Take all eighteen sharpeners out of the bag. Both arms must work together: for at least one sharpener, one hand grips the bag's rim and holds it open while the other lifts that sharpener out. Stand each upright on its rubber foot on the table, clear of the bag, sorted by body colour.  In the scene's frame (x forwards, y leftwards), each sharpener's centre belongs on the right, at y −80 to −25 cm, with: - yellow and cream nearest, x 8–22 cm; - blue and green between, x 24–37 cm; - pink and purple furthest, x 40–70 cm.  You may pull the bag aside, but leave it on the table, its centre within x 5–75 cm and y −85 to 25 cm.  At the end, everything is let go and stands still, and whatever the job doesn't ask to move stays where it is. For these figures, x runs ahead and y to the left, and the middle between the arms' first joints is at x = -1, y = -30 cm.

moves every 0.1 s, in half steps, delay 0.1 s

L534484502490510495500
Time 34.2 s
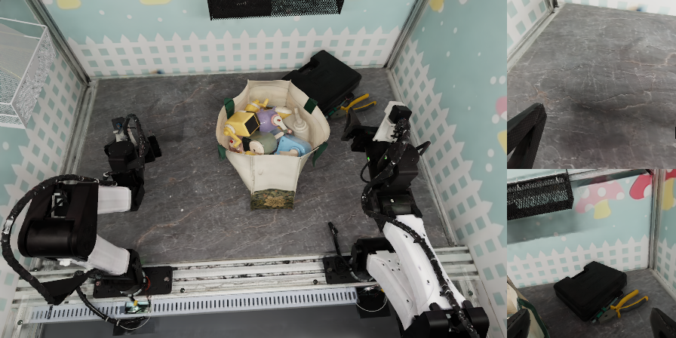C561 R570649375500500600599513500095 L410692386473531591596502528094

L568470502478518493500
L608440498465526488500
L627424491455530483500
L630434469437528482492
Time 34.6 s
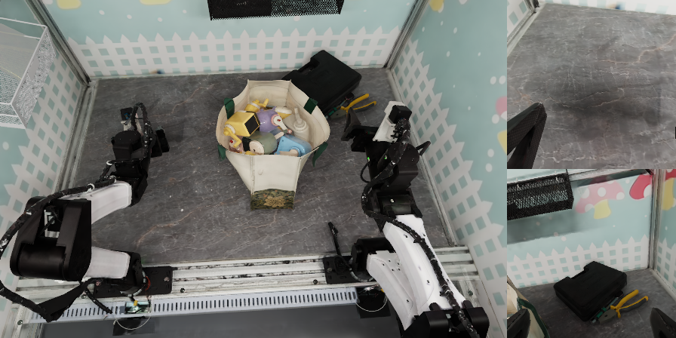C561 R570649375500500600599513500095 L421683388483537591598500518094

L625458447421524486492
L620470433408518489485
L614472426404514493489
L609474422404512497484
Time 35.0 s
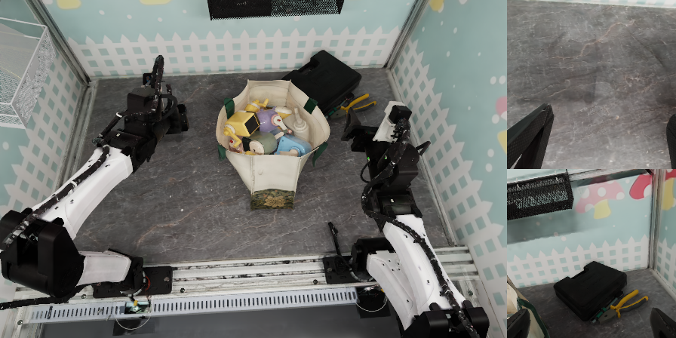C561 R570649375500500600599513500095 L444663388501559581600494503080

L603472414408512499489
L596474399414514499483
L592476389420516500489
L564512401434512500484
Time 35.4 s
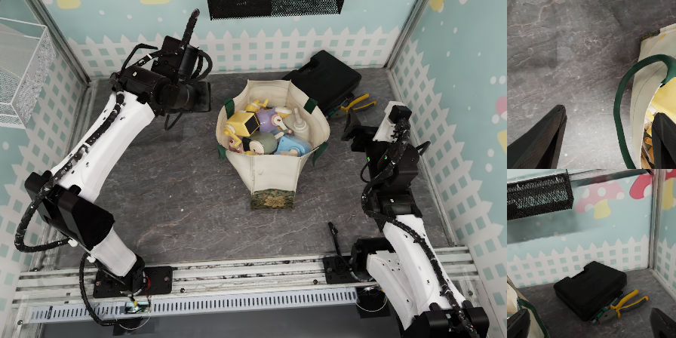C561 R570649375500500600599513500095 L465651385512582556599489495059

L541546418446508503489
L509556438460504506494
L502536462476500505500
L499518478486500501500
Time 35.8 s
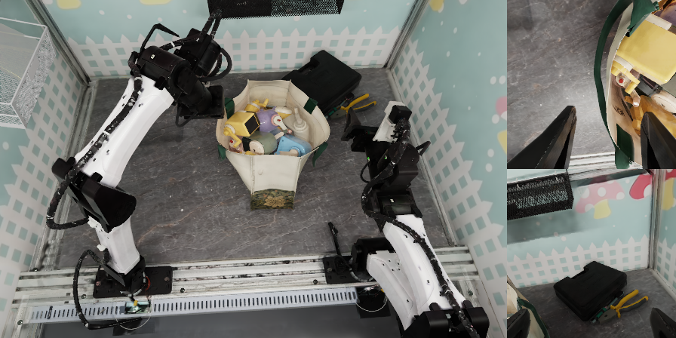C561 R570649375500500600599513500095 L473653376514592536599488492046

L499510484490500501500
L499510486492500502500
L499508488492500502500
L501508490
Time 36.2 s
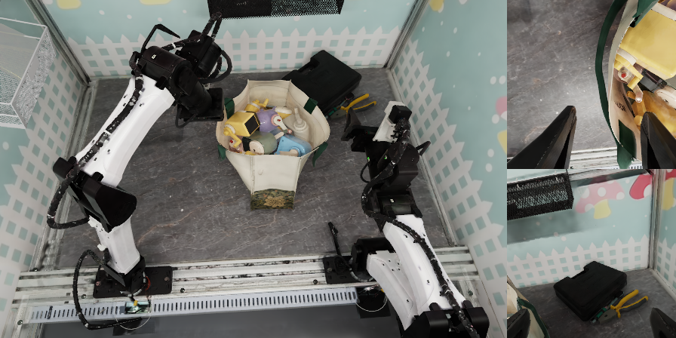C561 R570649375500500600599513500095 L473654375514593534599488493046

L500506494
hold
hold
hold
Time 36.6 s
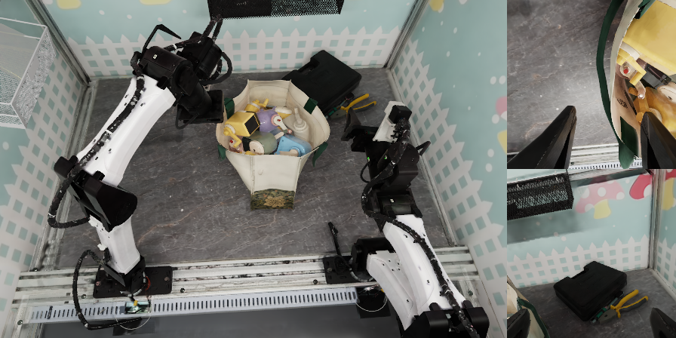C561 R570649375500500600599513500095 L473655374513594531599488493046

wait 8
L508522506
L513544511
L517562517502500500494
L517562521504498498494
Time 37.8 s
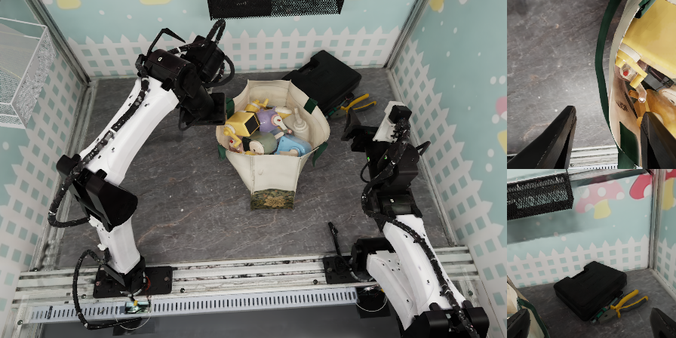C561 R570649375500500600599513500095 L474660374512595529599489493045

L517542525508498494494
L515530527510498493500
L511520523510500495500
L509520519508500494500
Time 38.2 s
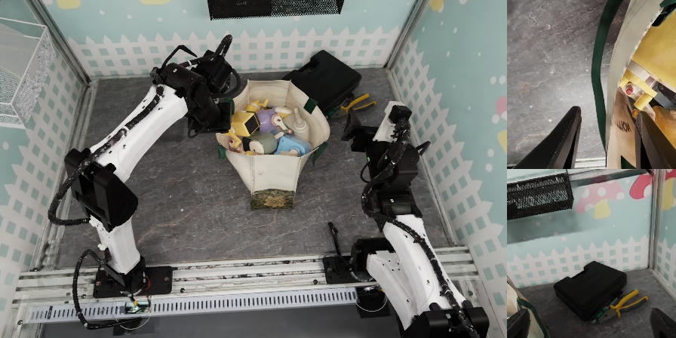C561 R570649375500500600599513500095 L476669376512595529599489493038

L505510514506500496462
L502502508506500496462
L500498506504498498485
L506496504504502494500
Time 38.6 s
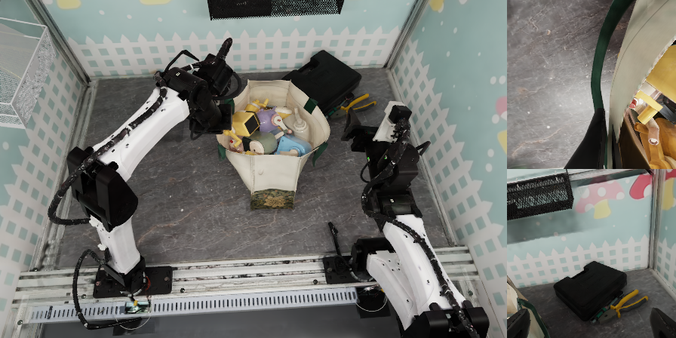C561 R570649375500500600599513500095 L476672378511595530599490495003

L506494504504502494500
L506494504504502494500
L506496504504502496498
L506494504504502496498
L506494504
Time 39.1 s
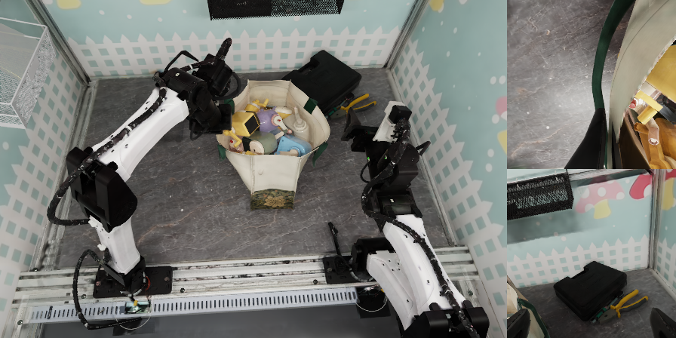C561 R570649375500500600599513500095 L476672378512595530599489495003

L506494504
L506494504
L506494504
L506496504
L506496504
L506494504
L506496504
L506496504
L506496504
L506496504
R464498498492488498500 L490496497503498490498
R428496496482476493500 L473496488503494482498
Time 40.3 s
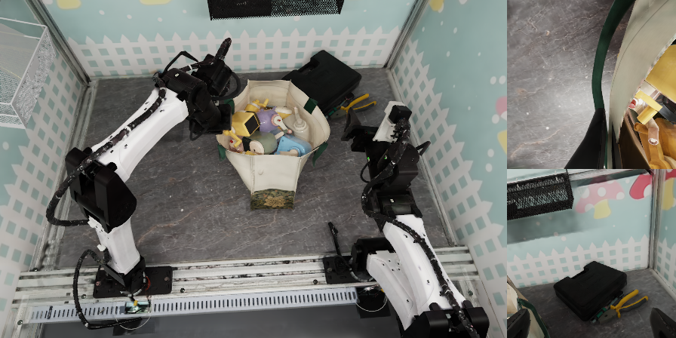C561 R570649375499500600599513500095 L476672378512594531599489495003

R385490488473462488500 L453498479502490472498
R367482477469456486500 L434498468500486470498
R360492462463454480500 L416498455498484470498
R360508452457454476500 L401496446496482470498
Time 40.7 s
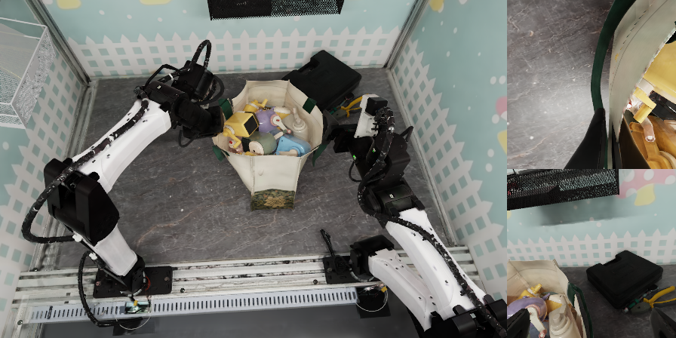C561 R550646373476511596597511523095 L473673376530589534595469497003

R363518442454454471500 L389496444495480474498
R367520436454456471500 L387496444497480476498
R372520429456456469500 L393492444497478486498
R374520423456456471500 L399490446496476494498
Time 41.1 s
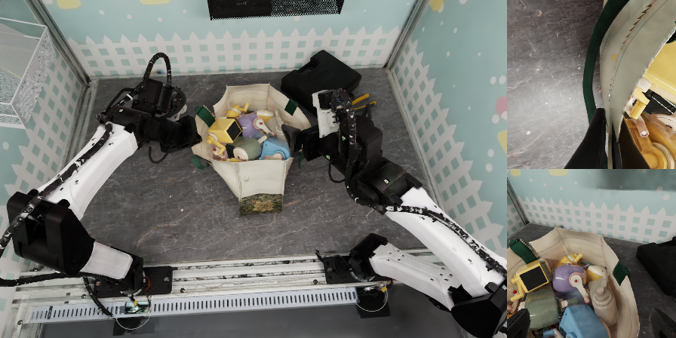C561 R524646363452535580587508549095 L460674369543582538588452504003

R380518417458456472500 L401490446496474502498
R385516415459456474500 L401490446496472504498
R401518416461460476500 L397490442496470506498
R414520419465464478500 L395490442496470506498
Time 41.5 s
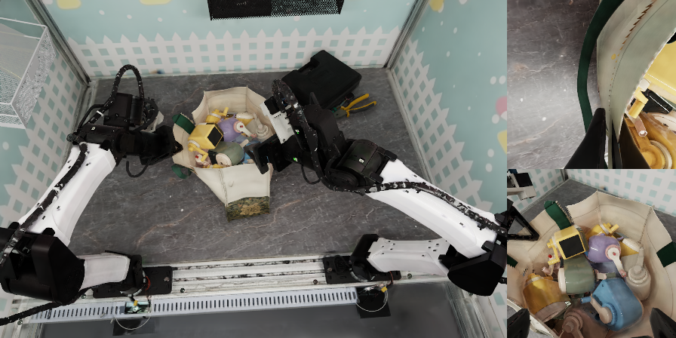C561 R502647351440556557573508568095 L449675363543580542585449512003

R453516443475478485500 L397490444496468506498
R482508467484488491500 L397490444496468506498
R503502484492496496500 L405488447496468506498
R504494492 L409488449496470504498
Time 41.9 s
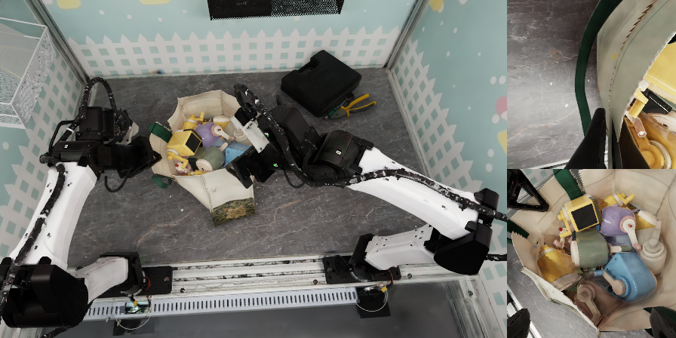C561 R494650343439568542564510576095 L436674355537581546583449521003

R500490494 L424488456496474504498
R498488496 L436488462496476504498
R498488498 L457488474496482502498
R500492498 L473488482498484500498
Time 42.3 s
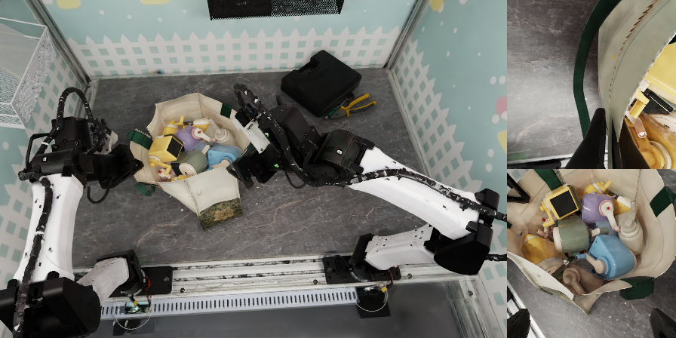C561 R494650342440568541564511576095 L426674350532581548582451529003

R500496498 L481488487498486500498
L483488487498486500498
L483488489496486500498
L483488489498486500498
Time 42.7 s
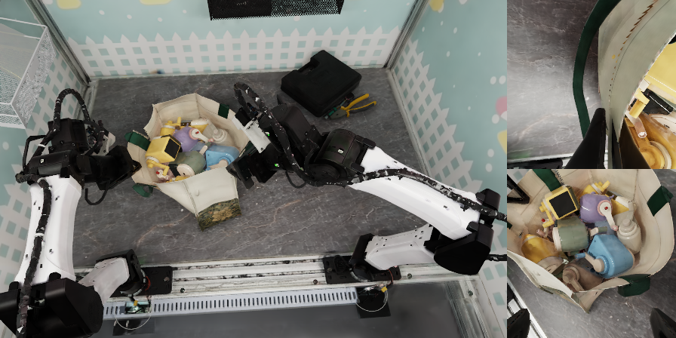C561 R494650342439568541564511576095 L425674349532581548582451529003

L485488489498488500498
L488490493498490500498
L492490498498492498498
L498490504500494498498
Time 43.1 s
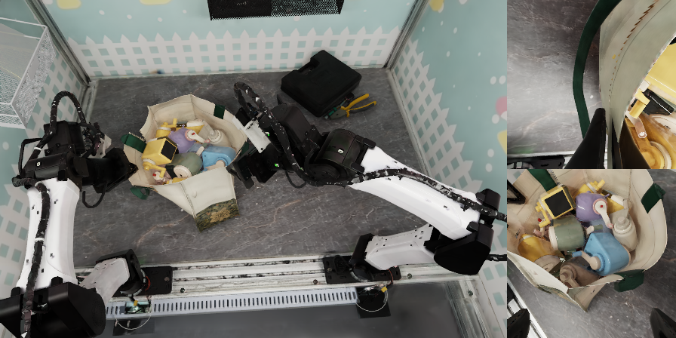C561 R494650342439568541564511576095 L423674347529582549582452532003

L498490504
L498490504
L500490504
L500490506
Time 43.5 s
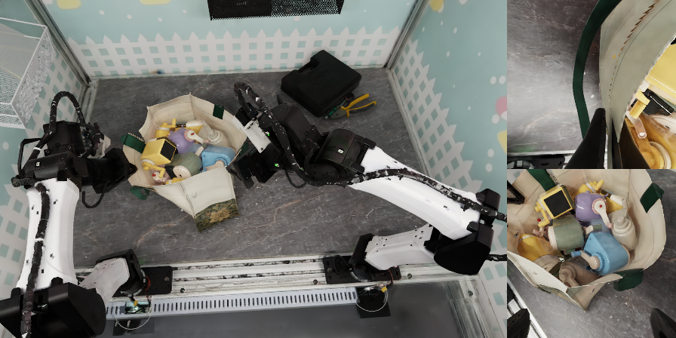C561 R494650342439568541564511576095 L423674347529583548582453533003

L502492506
L502494506
L500496506
L500496506
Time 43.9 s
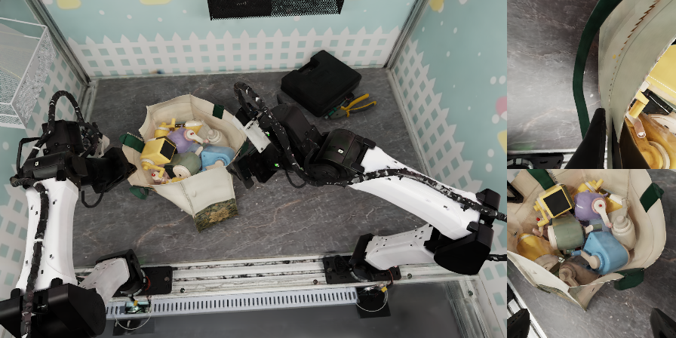C561 R494650342439568541564511576095 L423673347528583548581452534003

L502498506
L502498506
L500498506
L500498506
L502498506
L500498506
L500498506
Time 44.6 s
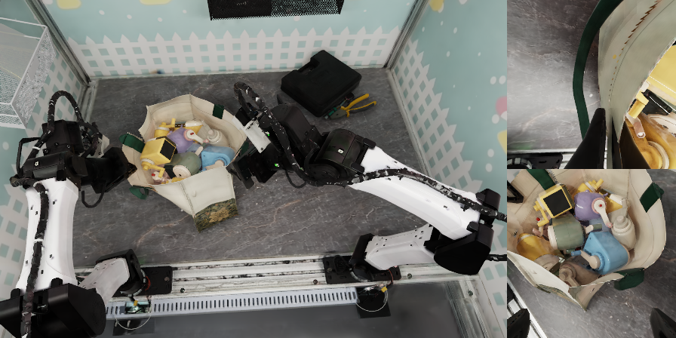C561 R494650342439568541564511576095 L423673347529583548581452535003

R472514532496500496484 L500498506
R444530563491500489484 L500498506
R419548586487498487474 L500498506
R411570591485496485483 L500498506
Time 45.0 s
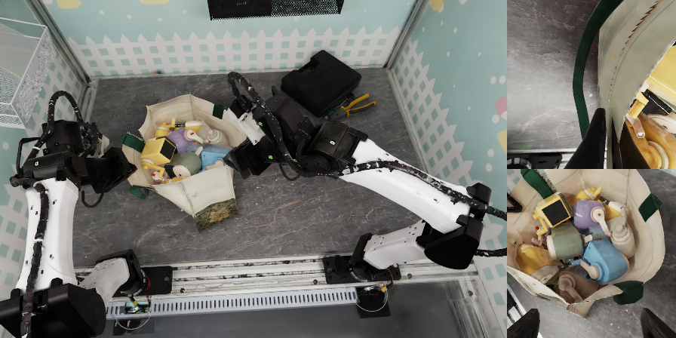C561 R491648345439568541565512575079 L423673347529583548580452535003

R411568585486488491483 L500498506
R409552585492482498491 L500498506
R409546585496476502495 L500498506
R411550581498472502500 L500498504
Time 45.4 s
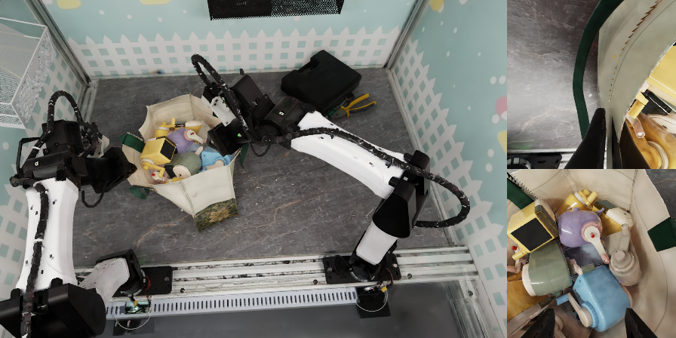C561 R476658363443575534564514575055 L423673347529583548580452535003

R429554556498476500500 L500498504
R446554533498482498500 L500498504
R469540510498486498500 L500498504
R482526503500490500500 L500498504
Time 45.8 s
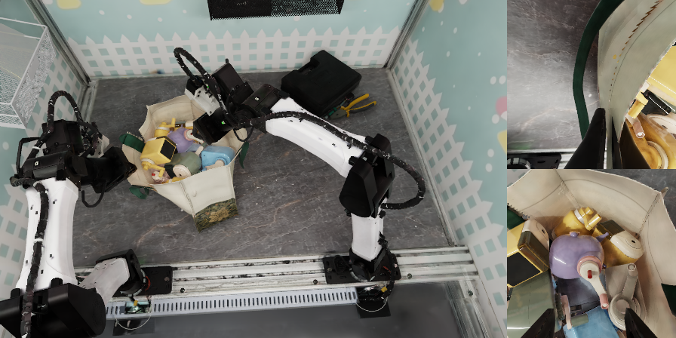C561 R466664372440575529558515580054 L423673347529583548580452535003

R486518501500492500500 L500498504
R490520503
R492522502
R492522502
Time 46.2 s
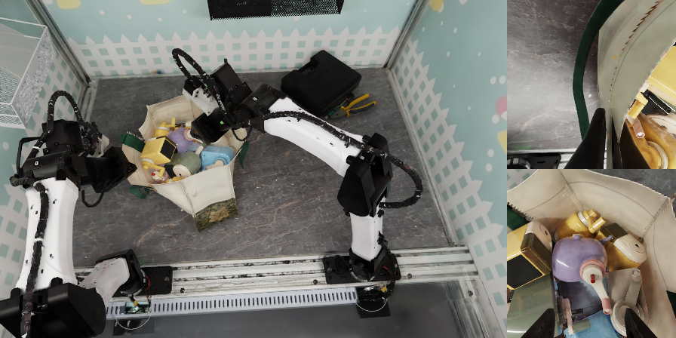C561 R465664372439574528556515581054 L423673347529583548580452535003

R494522502
R496520502
R498514502
R500506502
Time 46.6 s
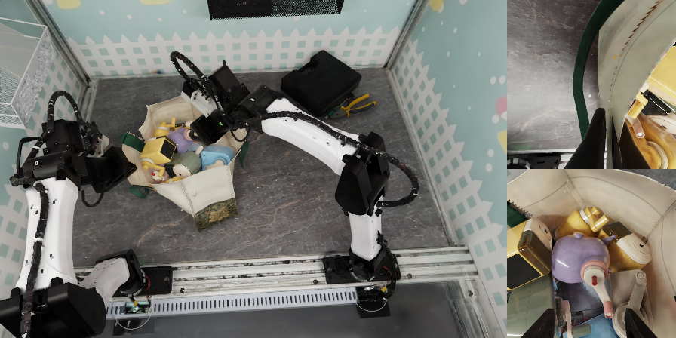C561 R464666372439575527555515582054 L423673347529583549580451535003

hold
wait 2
R487522511502496496500
R473540523504492494500
R462552526504492494500
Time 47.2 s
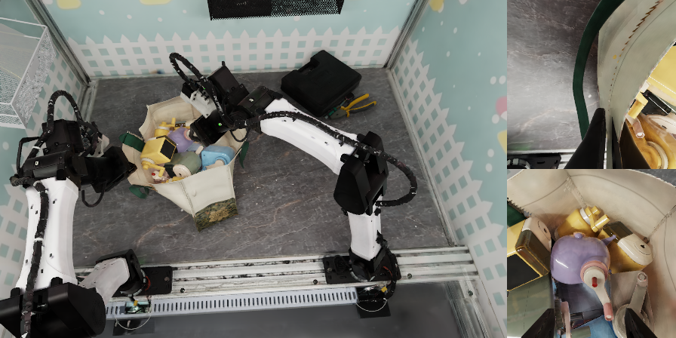C561 R463668373439575526554515583054 L423673347529583549580451535003

R459552524502494496500
R463534518
R463518514
R467508508504498504500
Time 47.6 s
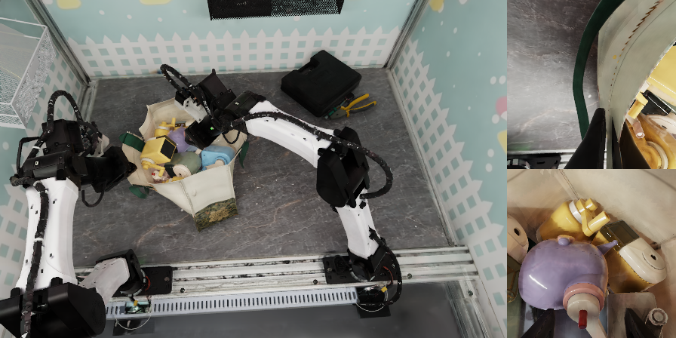C561 R458679377442577524552513584054 L423673347529582549580451535003

R472508506
R480506505
R482510501
R486512499502500500460
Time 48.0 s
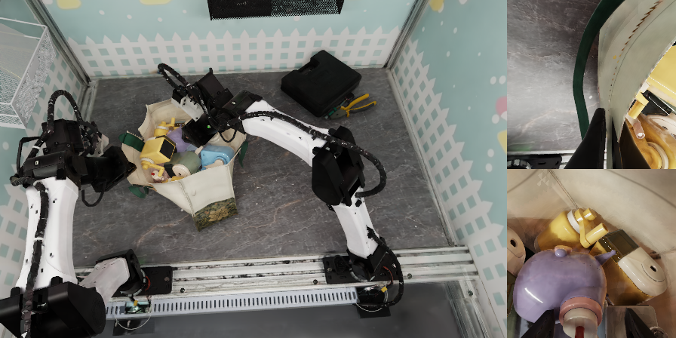C561 R456679379440576525552513584054 L423673347528583549580452535003

R486512497502500500460
R492512504502502498463
R494514504502504498467 L504500496
R496512506502504498467 L504500496
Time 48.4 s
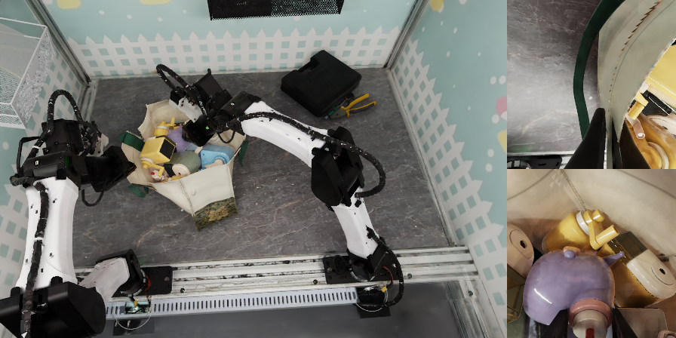C561 R455678378439576524550514585034 L423673348528582549580452535003

R498512506502504498467 L504500496
R498512506 L504500496
R498512506 L504500496
R500510506 L506500496
R500510504 L506500496
